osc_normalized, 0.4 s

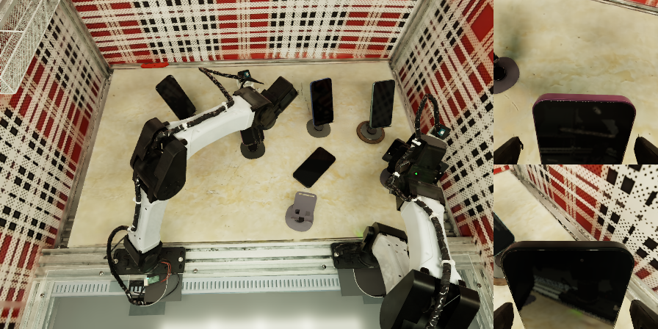R 242 -445 135, 66 -53 -53, -62 -78 1, 94. L 403 21 148, 68 22 -70, 30 -95 -1, 93. Camera -143 24 829, 47 0 -88, -2 -100 -2

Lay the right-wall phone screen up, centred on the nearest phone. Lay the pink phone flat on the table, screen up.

[0.011, -0.007, -0.009, -0.004, 0.006, 0.001, -1.00, 0.011, -0.001, -0.014, -0.002, 0.001, 0.003, -1.00]
